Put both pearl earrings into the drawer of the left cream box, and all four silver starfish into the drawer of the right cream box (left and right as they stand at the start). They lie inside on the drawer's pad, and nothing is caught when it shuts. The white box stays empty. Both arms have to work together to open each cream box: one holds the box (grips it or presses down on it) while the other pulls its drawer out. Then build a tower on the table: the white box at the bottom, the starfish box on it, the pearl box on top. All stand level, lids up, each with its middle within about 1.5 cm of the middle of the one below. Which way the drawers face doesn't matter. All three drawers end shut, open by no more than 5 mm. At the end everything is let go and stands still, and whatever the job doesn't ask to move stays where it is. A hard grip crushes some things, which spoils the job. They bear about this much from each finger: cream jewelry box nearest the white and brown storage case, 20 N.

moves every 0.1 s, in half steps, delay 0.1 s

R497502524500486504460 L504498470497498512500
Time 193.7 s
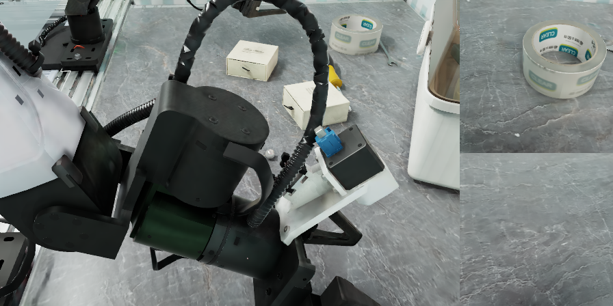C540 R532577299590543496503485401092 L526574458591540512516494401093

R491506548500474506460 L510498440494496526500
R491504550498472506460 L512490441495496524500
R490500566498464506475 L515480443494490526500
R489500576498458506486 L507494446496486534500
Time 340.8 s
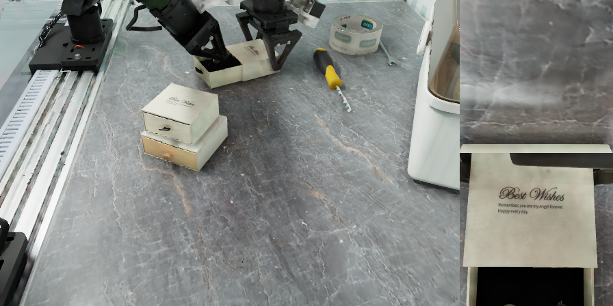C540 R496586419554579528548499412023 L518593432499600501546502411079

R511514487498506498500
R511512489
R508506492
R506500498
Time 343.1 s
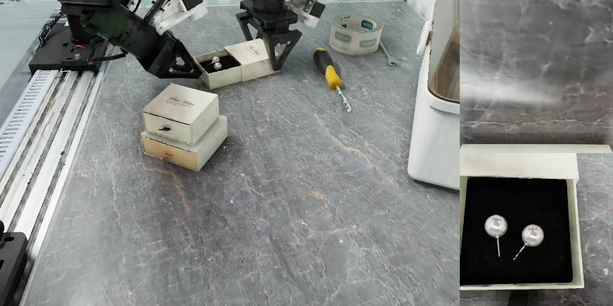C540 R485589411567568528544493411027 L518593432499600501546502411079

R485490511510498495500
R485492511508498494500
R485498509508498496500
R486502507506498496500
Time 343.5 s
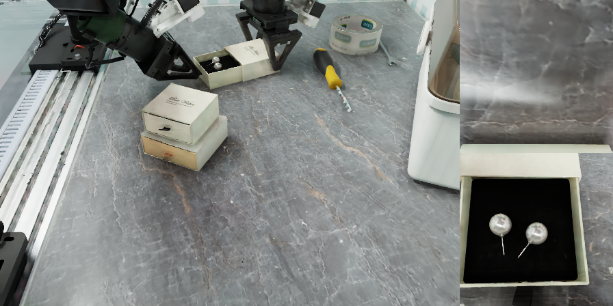C540 R484590412569566531544496410028 L518593432499600501546502411079

R486504505
R488502505
R490500505
R490498505
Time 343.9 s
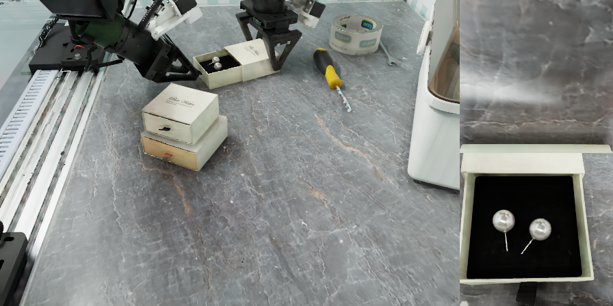C540 R484590412569565532544497410028 L518593432499600501546502411079

R490498503
R490500503
R492500504
R494500502
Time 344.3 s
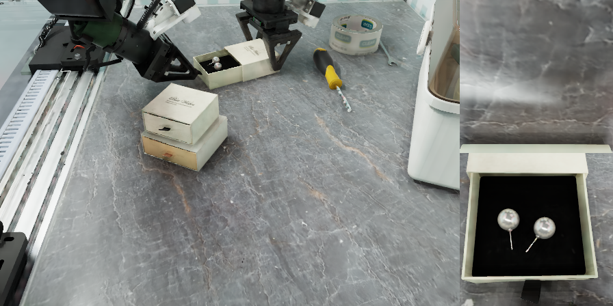C540 R483590413569564533545497411028 L518593432499600501546502411079

hold
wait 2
R519506509
R539512518
R558510530
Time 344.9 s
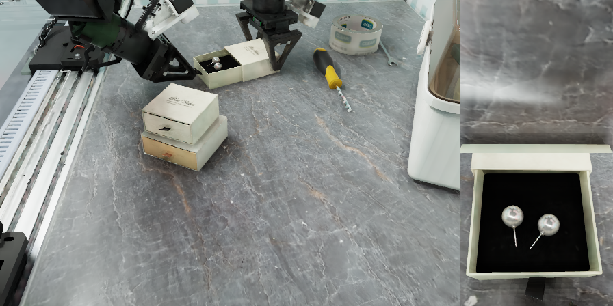C540 R483591413569564532545497411028 L518593432499600501546502411079

R574496542
R556482539
R548480539504496500500
R542482537504494500500
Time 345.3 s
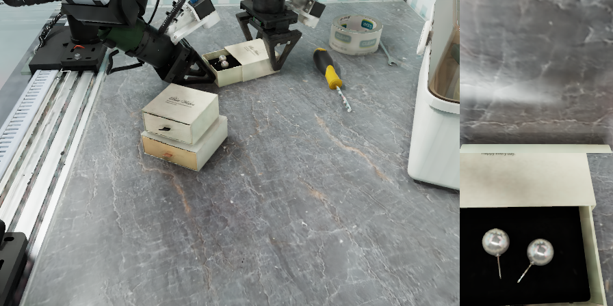C540 R492594416570564530543496410028 L518593432499600501546502411079

R544484539504494502500
R536486528502494502500
R533486524
R529486524
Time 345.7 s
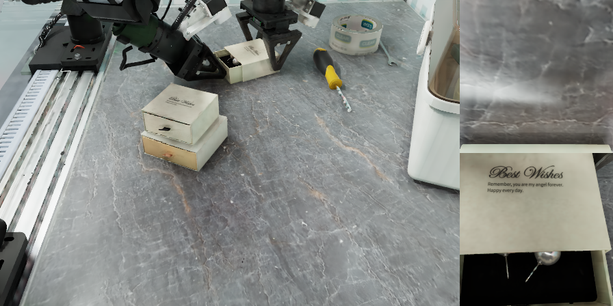C540 R496593419570564531543496410028 L518593432499600501546502411079

R531488524
R531488522
R529488520
R527488518
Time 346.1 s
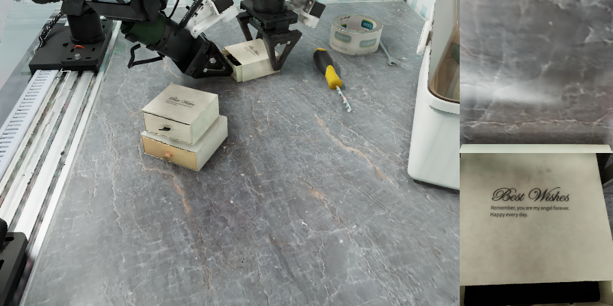C540 R499593421570564531543496410028 L518593432499600501546502411079

R527488518
R523490515
R519490515
R513490513
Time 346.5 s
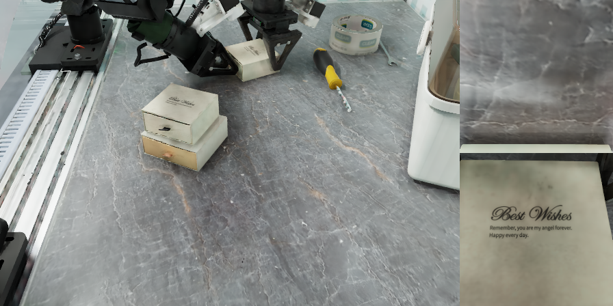C540 R501593422570564531544496410028 L518593432499600501545502411079

R513488511
R513488511
R513488511
R511488511
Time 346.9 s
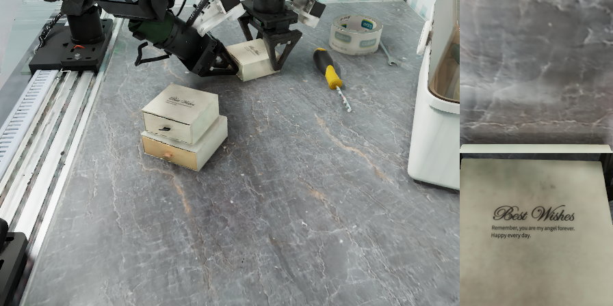C540 R501593422569565531544496410028 L518593432499600501545501411079

R510488509
R508490506 L494502500
R508490506 L494502500
R506490506 L492500498
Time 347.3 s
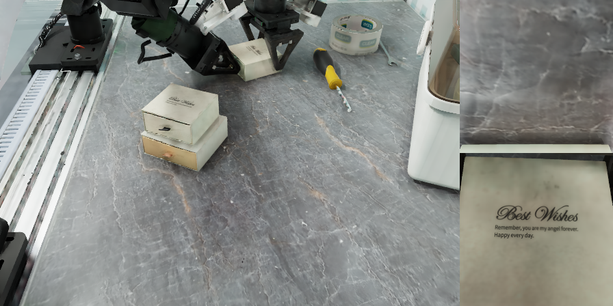C540 R502593422568566532546496411028 L519593433500600502546501411079

R506490506506502498500 L492500500
R506490504504502498500 L492502500
R504490504 L492502500
R504492504 L492500500
R504492504 L492502498
R504492504 L492500498
R504492504 L492500498
R504492504 L494500498
R504492504 L494500498
R504492502 L492500498
R504494502 L492502498
R504494502 L492502498
R481476491 L492502498
R459458480 L494502498
R442444470 L492502498
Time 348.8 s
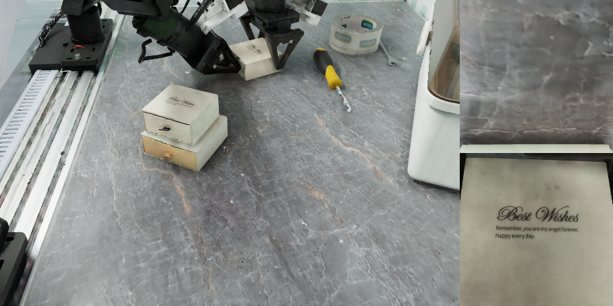C540 R502593423568566532546496411028 L519592433500600502546502411079

R453422451
R472414438498496500500 L510502501
R482430427492494504500 L520502503502500492500
R488450401481490509500 L526458508503500488500
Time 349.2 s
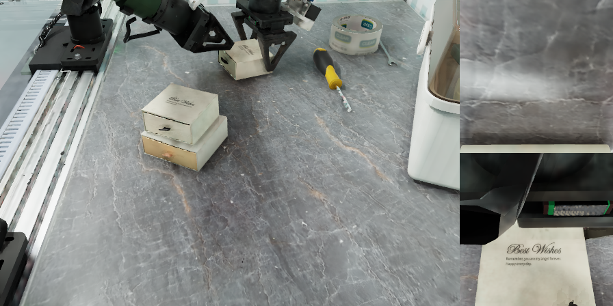C540 R499578421571560537544503410028 L515592431494600500545502411079

R493466381475484513500 L526416508503500488500
R490494371471480514500 L520390497503496488500
R483512377471476516500 L515378487503492488500
R474530390471474516500 L501388482503490490500
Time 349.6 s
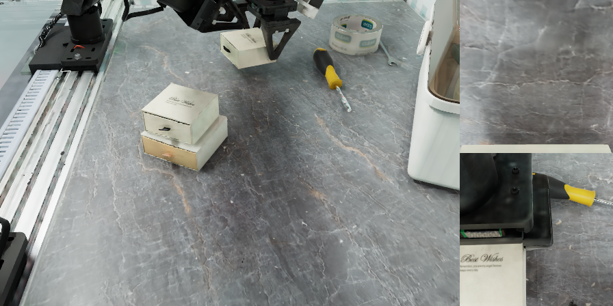C540 R504564406571559538544504410028 L517584430495600499545502411079

R472544396471472518500 L484406471504484496500
R472548398473470518500 L476416465504480496500
R474544400477472519500 L474420460504478496500
R474542402479472517500 L471428452504472492500
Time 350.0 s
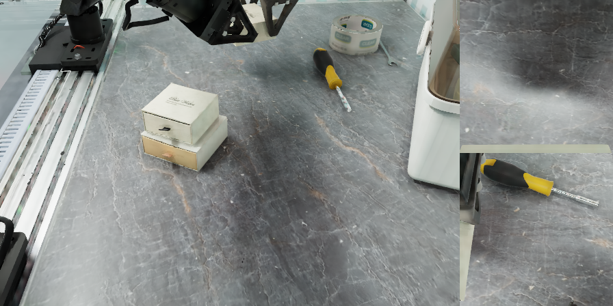C540 R508564391567564538549500413028 L514572424495600500549502413079

R472540406481470517500 L469438448502466492500
R469542408481470519500 L465448446502464492500
R467546408481470519500 L465460444502462492500
R465552410481468521500 L466468440503460490500
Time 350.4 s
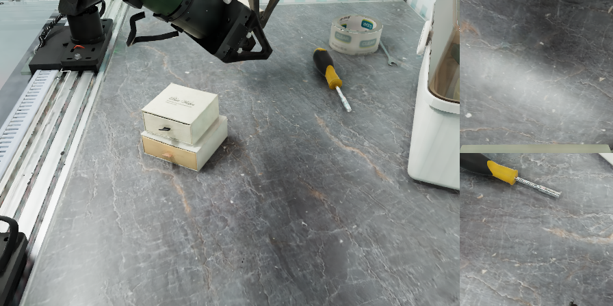C540 R512562375564565540553499415028 L505565413494600501559505419079

R461558410481468521500 L466474440501460488500
R459572413481468523500 L464478438501458488500
R455584417480466525500 L462484440501458490500
R452590423482466525500 L464488440500458492500
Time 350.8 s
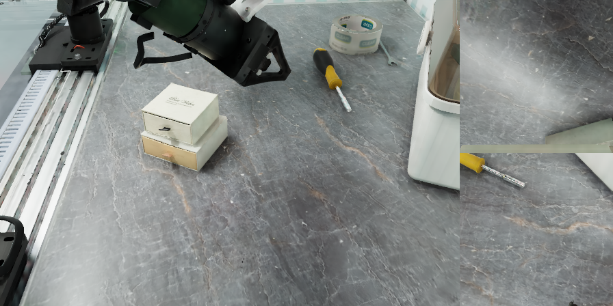C540 R516564362562567540557497418028 L498563403495600501568504427079

R452596431485468523500 L468496436500458492500
R449598441489468521500 L474500432500456492500
R451594451493468520500 L484502433500458492500
R450576471495472520500 L499502450500466492500
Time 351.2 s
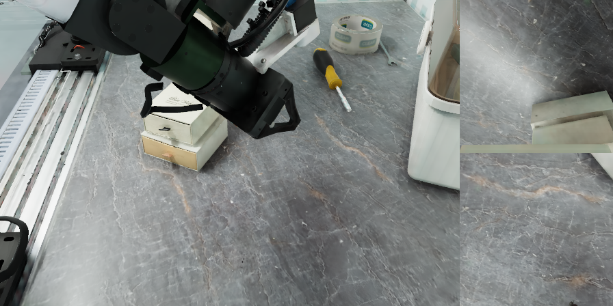C540 R518573348557572539561495421028 L490563392495600502579505438079

R446560493497474518500 L513506453500470492500
R441550509497476518500 L517508457500474492500
R440552506497480520500 L519508457498478492500
R440554502495484522500 L516508461498482492500
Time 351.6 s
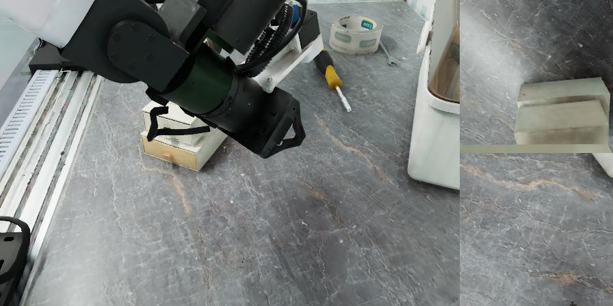C540 R519574346556571542565494424028 L487564385495600502585505448079

R438556500495486524500 L518506467498484492500
R438556500495486524500 L522504469498486492500
R446548499495488522500 L520504469498488492500
R460532500495492516500 L520504471498488492500
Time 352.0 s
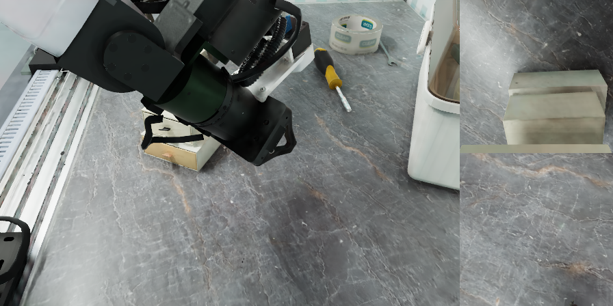C540 R515579346551574544568497426028 L487565381495600503588505453079

R476516503497494510500 L518504473498490492500
R486508503498496506500 L520504475498490492500
R494504500 L519502479498492492500
L521502483498494492500
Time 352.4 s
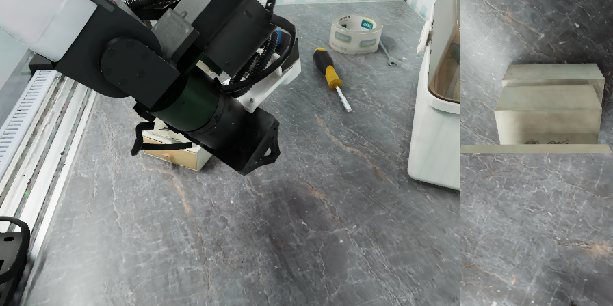C540 R512581346546577544570499428028 L486566379495600503589505456079

L521500487498496492500
L521500489498496492500
L521500489498496492500
L521500489498496492500
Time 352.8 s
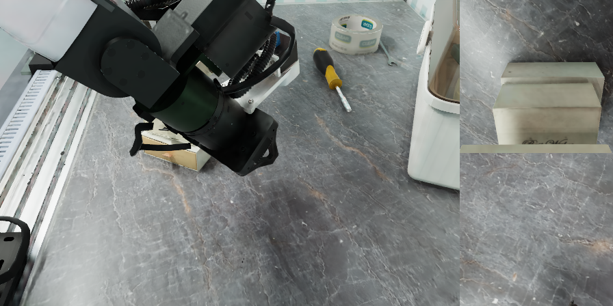C540 R511581346546577544570499429028 L487566378496600503590505457079

L519500491498496492500
L514500495
L508500498
L504500498
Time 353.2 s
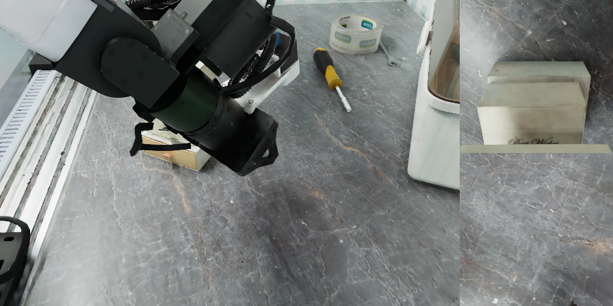C540 R511581346546577544570499429028 L489566377498600502591502458079

hold
hold
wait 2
L498512502
L496522502
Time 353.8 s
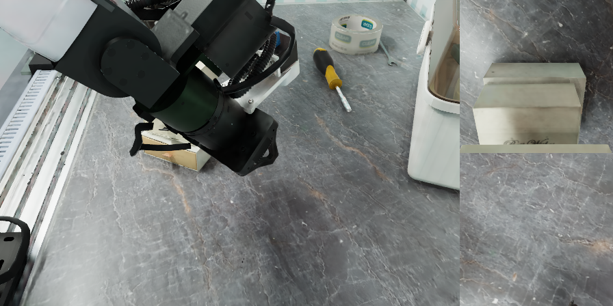C540 R511581346546577544570499429028 L489566377500600502591501458079

L494530504
L490532507
L492524506
L494518504
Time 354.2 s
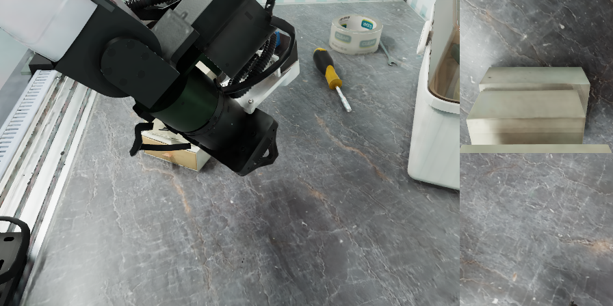C540 R511581346546577544570499429028 L489569377499600502591501458079

L494518504
L494522508
L492522508
L494514508
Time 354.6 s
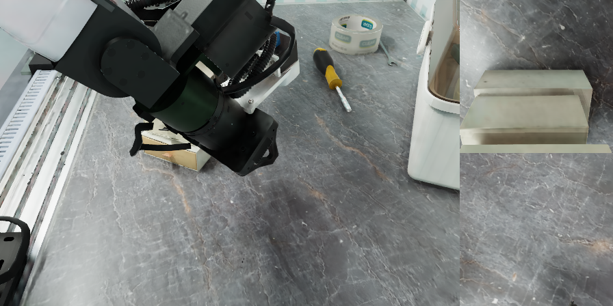C540 R511581346546577544570499428028 L489572377500600502591501458079

L494508506
L494504506
L492504508
L491504510502502502514
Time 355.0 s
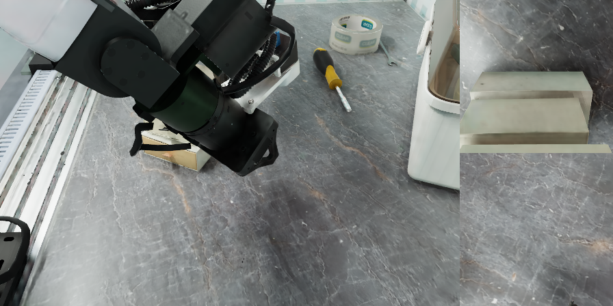C540 R511581346546577544570499428028 L489573376500600501591500458079

L491504510502502502513
L492502508502502502508
L496500506
L498496502
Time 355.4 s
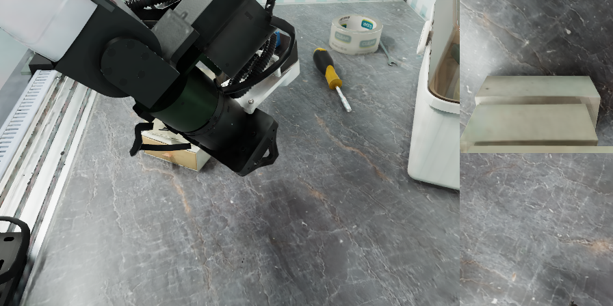C540 R511581346546577544570499428028 L488574377499600502591502458091

L498496502
L498494500
L498494502
L498494500
L498496500
hold
